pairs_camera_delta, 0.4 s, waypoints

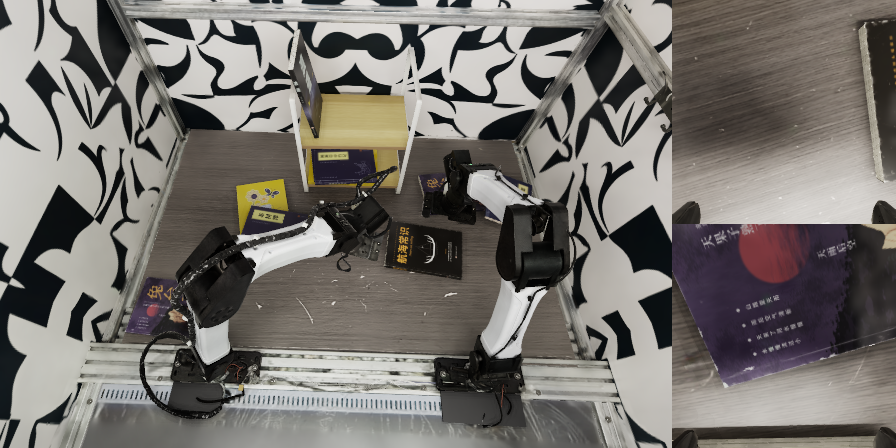R 306 -21 1018, 2 34 94, 98 18 -8, 89. L 47 45 916, 15 9 98, 96 24 -17, 90. Camera 904, 2 -50 -86

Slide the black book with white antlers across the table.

R: position x=-1 y=-1 z=+2 rotation rx=+0.2 ry=+0.0 rz=-0.4 grip=+1 | L: grip=+1
